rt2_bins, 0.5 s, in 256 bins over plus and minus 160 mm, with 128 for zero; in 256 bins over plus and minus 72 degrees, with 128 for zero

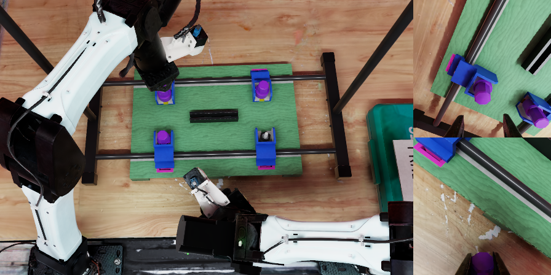R 129 4 45, 58 18 -80, 55 -81 21, 22. L 367 119 132, 4 -4 -100, -87 -50 -2, 37. Camera -7 3 846, 32 3 -95, -1 -100 -3

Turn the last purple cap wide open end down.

0 129 126 135 149 101 119 228 128 128 128 128 128 128 153
